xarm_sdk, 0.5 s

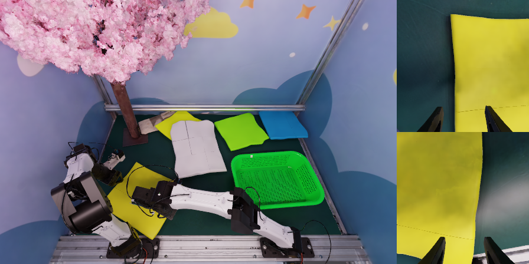R 135 184 70, 21 9 -97, -44 -88 -17, 50. L 268 426 75, 22 -23 -95, -47 -88 11, 52. Camera -120 54 879, 64 -1 -77, 0 -100 1
right.set_servo_cartesian([134.9, 183.8, 70.1, -170.0, -8.3, -27.9])
right.set_gripper_position(465)
left.set_servo_cartesian([268.3, 425.8, 74.6, 173.5, -17.6, -26.1])
left.set_gripper_position(483)

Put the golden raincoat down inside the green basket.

right.set_servo_cartesian([137.3, 178.5, 71.6, -170.7, -8.8, -28.5])
right.set_gripper_position(476)
left.set_servo_cartesian([267.7, 424.4, 74.7, 173.0, -17.7, -26.0])
left.set_gripper_position(484)
